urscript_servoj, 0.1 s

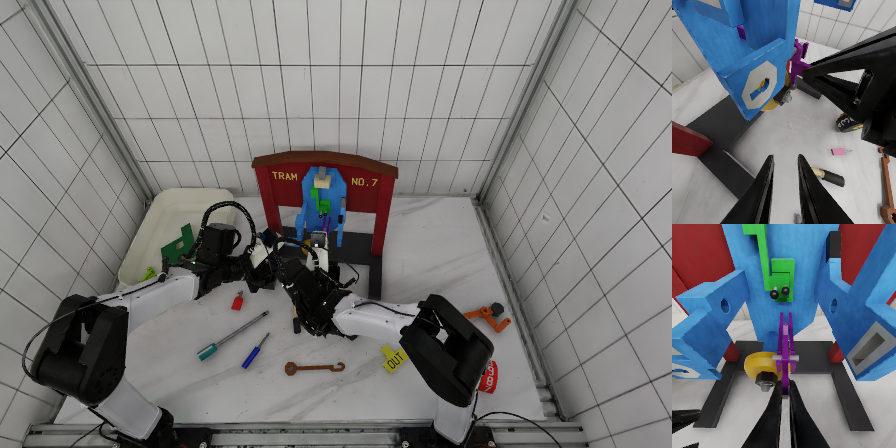R joints 52 103 63 7 54 28, 383 -30 161, 94 -10 -32, -11 -99 0, 6. L joints -19 95 56 -4 38 24, 367 73 128, 35 -77 -54, -89 -46 8, 24. Camera -120 -62 880, 64 0 -76, 0 -100 0
servoj([0.9153, 1.8019, 1.0991, 0.1249, 0.9363, 0.4946]) # right
rq_move(239) # right
servoj([-0.3261, 1.6519, 0.9810, -0.0732, 0.6635, 0.4272]) # left
rq_move(188) # left

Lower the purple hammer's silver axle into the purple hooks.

servoj([0.9133, 1.7969, 1.1002, 0.1206, 0.9321, 0.4938]) # right
rq_move(172) # right
